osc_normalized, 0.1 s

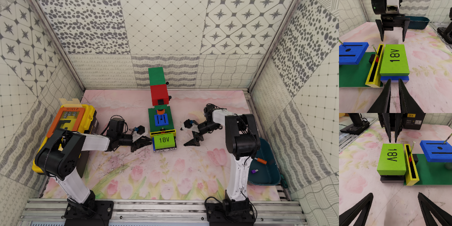R 345 -118 60, -13 83 -55, 99 17 2, 93. L 304 68 75, 16 -89 -42, -98 -18 -1, 17. Camera -120 -50 883, 60 2 -80, 2 -100 0

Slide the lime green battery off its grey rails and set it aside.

[-0.002, 0.000, -0.001, 0.000, 0.000, 0.000, -1.00, 0.000, 0.000, 0.000, 0.000, 0.000, 0.000, 0.65]
